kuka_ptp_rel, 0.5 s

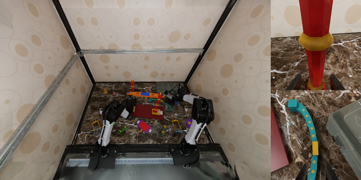R joints -5 112 70 -25 -34 -58, 433 -257 63, 38 52 -76, 84 -53 6, 25. L joints -31 125 50 63 -24 -4, 475 85 72, 97 -14 -20, -14 -99 -1, 44. Camera -126 71 897, 65 -2 -76, -2 -100 0

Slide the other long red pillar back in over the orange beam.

R: GRIP(25.5)
L: PTP_REL {A1 0.08, A2 -0.18, A3 -0.08, A4 -0.02, A5 0.03, A6 -0.07}
L: GRIP(4.5)
